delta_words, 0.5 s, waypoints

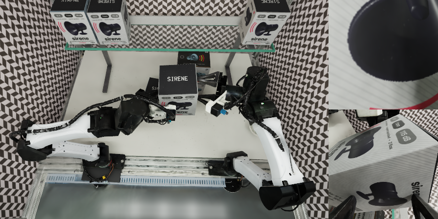R 130 560 374, -95 16 28, -6 -94 33, 75. L -24 580 371, 50 26 83, -2 96 -29, 0. Camera 919, 0 89 46, 100 0 0

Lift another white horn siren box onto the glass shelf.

R right 25 up 99 away 88 tipaway 1 cw 8 tipright 1 open 1 L right 85 up 118 away 80 tipaway 8 cw 9 tipright 5
